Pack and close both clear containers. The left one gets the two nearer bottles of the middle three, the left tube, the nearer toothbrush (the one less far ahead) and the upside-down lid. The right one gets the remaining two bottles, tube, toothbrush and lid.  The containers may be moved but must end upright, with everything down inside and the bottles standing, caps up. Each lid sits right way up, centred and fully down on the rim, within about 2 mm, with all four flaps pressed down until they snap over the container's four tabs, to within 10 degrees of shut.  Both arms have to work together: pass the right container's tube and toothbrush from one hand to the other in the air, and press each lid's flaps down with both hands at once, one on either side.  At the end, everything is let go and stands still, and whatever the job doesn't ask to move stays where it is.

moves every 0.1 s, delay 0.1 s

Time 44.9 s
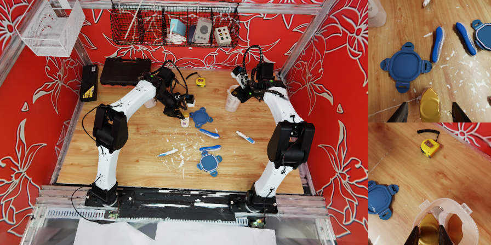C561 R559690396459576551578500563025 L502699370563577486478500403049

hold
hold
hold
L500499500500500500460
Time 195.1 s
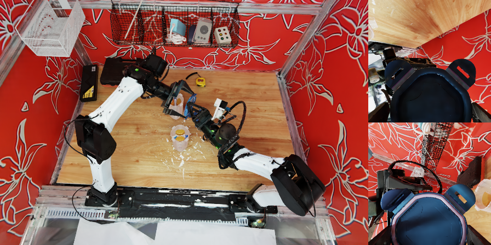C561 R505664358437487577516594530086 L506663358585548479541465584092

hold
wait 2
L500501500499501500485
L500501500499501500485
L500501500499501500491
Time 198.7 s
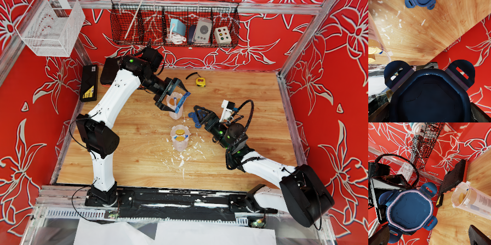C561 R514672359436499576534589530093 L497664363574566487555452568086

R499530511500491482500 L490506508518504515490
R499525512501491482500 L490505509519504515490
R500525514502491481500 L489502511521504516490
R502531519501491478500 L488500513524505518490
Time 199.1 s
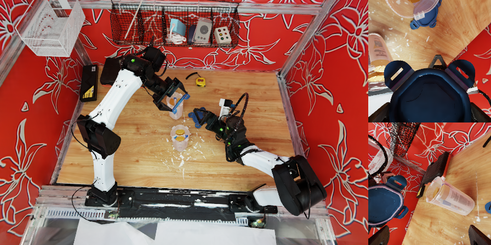C561 R516683364433515572550582530093 L495667365564576494565450557086

R504535519500491476500 L487497515526505519490
R502531514499491476500 L486495518527505519490
R501526511499491475500 L484493521528505519490
R500521507498491475500 L484492524528505520490
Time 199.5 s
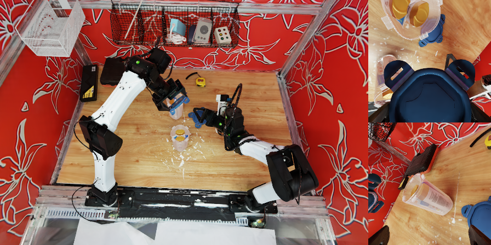C561 R518691371433530568565569533093 L494671367551586504577453543086

R501521505497491475500 L484491525528505520490
R503523504495492474500 L486491527527506521490
R504525503495493473500 L486491530527506522490
R505528504494493473500 L488493533526506523490
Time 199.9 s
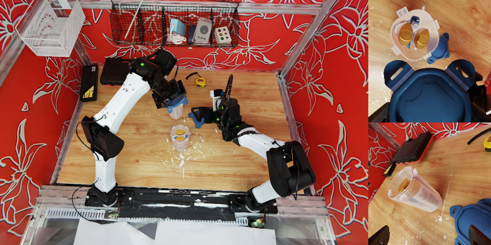C561 R517694374436544563575554538093 L491672371536592518587460528086

R506530504495494473500 L489498535524506524490
R507533506495494473500 L490504536522505525490
R507535506495494472500 L490506536522505525490
R506535507496493472500 L490506534523506525490
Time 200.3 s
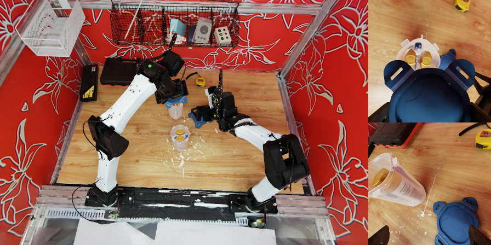C561 R519701378446561558584536541093 L491675378520593532596475514086

R506534507496493473500 L491507532523506524490
R507533505496493473500 L491512526520504521490
R507531504497494474500 L493510522517503516490
R506524501497495480500 L494499519515501510490
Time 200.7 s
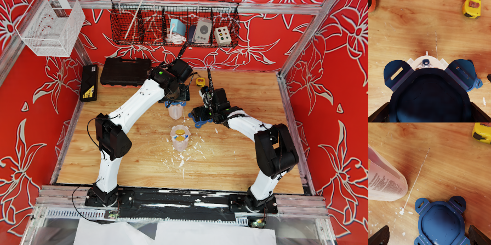C561 R520710382459574553588516546093 L490684382504591542600494504086

R505521498498497485500 L495490517514500505490
R505519497498498489500 L496487515513499502490
R503517498498498491500 L495489512511498502490
R501516498498498493500 L496486510511498501490
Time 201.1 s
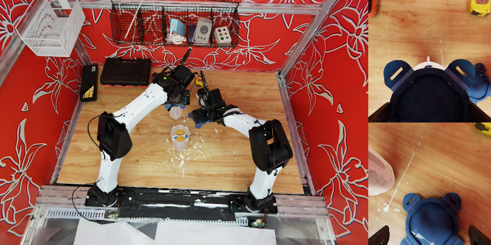C561 R521715382468580551587505548093 L490690384500589546600500501086

R500512498498499494500 L496481509511498500490
R499510499499499496500 L496484507509498500490
R499510499 L496486507508498501490
R499512499 L496489507508498501490
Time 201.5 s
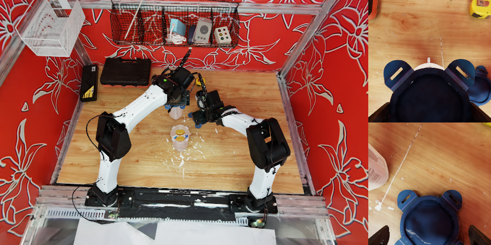C561 R521718382471582550587501549093 L490691385500588548600500502086

R498512499 L496490506507499501490
R498510499 L496490505507499501490
R499508498 L497490505506499501490
R499507497 L497490505506499501490
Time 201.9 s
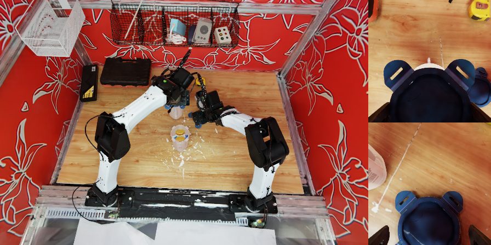C561 R521720383471582550587501550093 L490691386500587550600499502086

R499507496 L497490505505498501490
R499507496 L496490505505498501490
R500507496 L496490505505498501490
R501506497 L496490505505498501490
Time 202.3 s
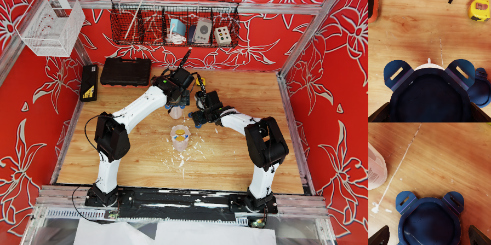C561 R521720382471582550587500550093 L490691386500586550600499502086

R501504498 L497490504504499501490
L497490503504499500490
L498491502
L499492501
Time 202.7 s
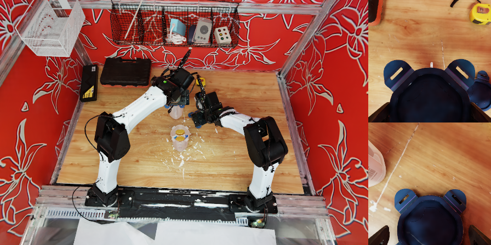C561 R521721382472582549587500550093 L489690387498585552600501503086

L500493501
L500496500
hold
hold
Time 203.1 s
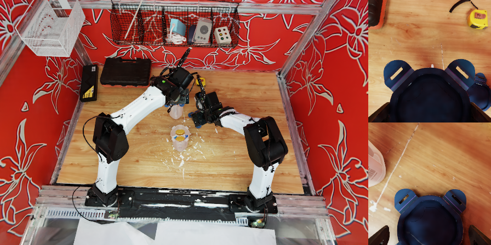C561 R521721382472582549587500550093 L489688387499584554600500503086

hold
R500502500 L501503500
R501504500500501500500 L502505500499501501490
R501506500 L503507500
R501507500 L503508500
R500507501 L503509500
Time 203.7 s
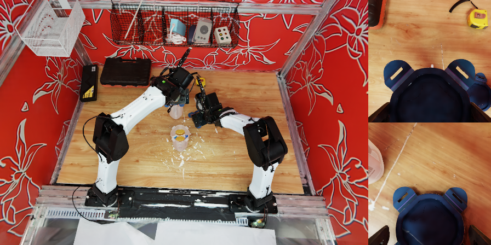C561 R521723381472583548587500550093 L489688387499584554600500503086

R500506502 L502511500
R499506502 L502511500
R500506501 L502511500
R499504501 L502509500
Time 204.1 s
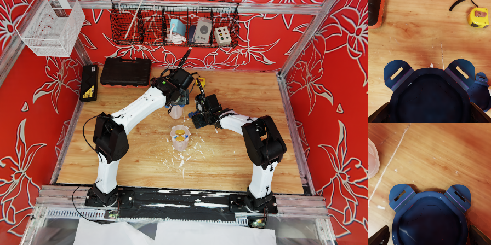C561 R522725381472583548587500550093 L489690387499584554600500502086

R499501502 L502507500
R499500502 L502506500
R500500502 L502505500
L502505500
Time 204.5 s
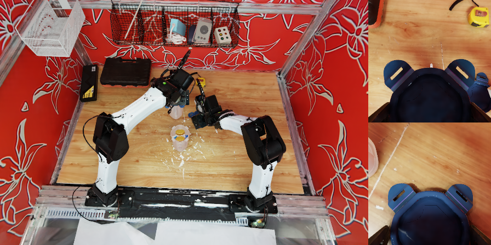C561 R522726381472583549587500550093 L489690387499584554600500502086

L501506500
L500506500
L500505500
L500505500
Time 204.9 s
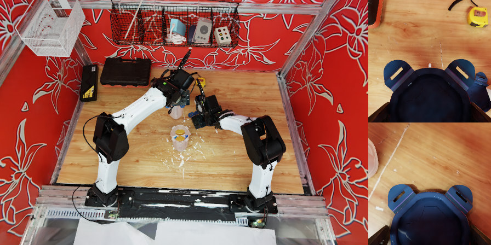C561 R521726381472582549587500550093 L489690387499584555600500502086

L500505500
L500505500
L500505500
L500504500
L500503500
hold
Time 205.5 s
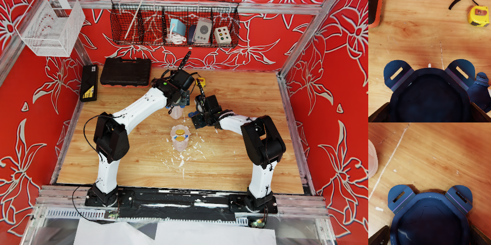C561 R521726381472582549587500549093 L490691387499584554600500502086

hold
hold
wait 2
R500500500500500500485 L499500499500501500514
R500500500500500500485 L499500499500501500508
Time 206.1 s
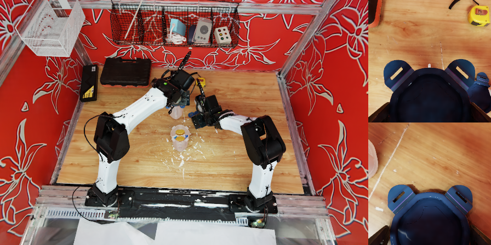C561 R521726381472582549587500549090 L490691387499584554600500502086

R500500500500500500491 L499500499500501500506
R500500500500500500493 L500497500
R500500500500500500493 L501496501
R500500500500500500493 L501496501
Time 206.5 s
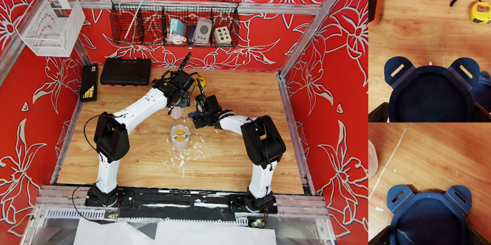C561 R521726381472582549587500549086 L489693387498585553600501501092

R500494500 L500488501
R500488500 L500480501
R501479500500499500490 L500469500
R501471499500498499490 L501460500501501498500
R507463496501494498490 L498465500503508496500
R511455494503489498490 L495476499504515495500
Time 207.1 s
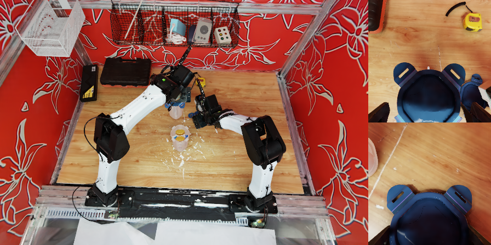C561 R522725380473584547587500550086 L490684388501583556600499500092

R517448491505485498490 L491486497505520494500
R521445488505483498490 L491478502508521490500
R516453486504483499490 L497472507510518489500
R511456479503481499490 L501469509512519488500
